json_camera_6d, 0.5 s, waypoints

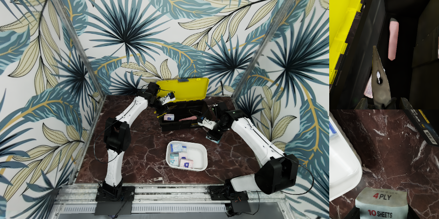R 274 148 802, -11 49 87, 58 -68 45, 45. L 16 -5 904, 61 28 74, 34 75 -56, 36. Camera 880, 2 -63 -78
{"right": {"position": [0.274, 0.148, 0.802], "rotation": [-0.804, -0.555, 0.213, 0.585, -0.675, 0.450], "gripper": 0.045}, "left": {"position": [0.016, -0.005, 0.904], "rotation": [0.715, -0.598, -0.363, 0.342, 0.751, -0.564], "gripper": 0.036}}

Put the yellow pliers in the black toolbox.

{"right": {"position": [0.259, 0.118, 0.797], "rotation": [-0.799, -0.597, 0.074, 0.566, -0.704, 0.428], "gripper": 0.032}, "left": {"position": [0.097, -0.004, 0.942], "rotation": [0.715, -0.568, -0.408, 0.297, 0.774, -0.559], "gripper": 0.005}}
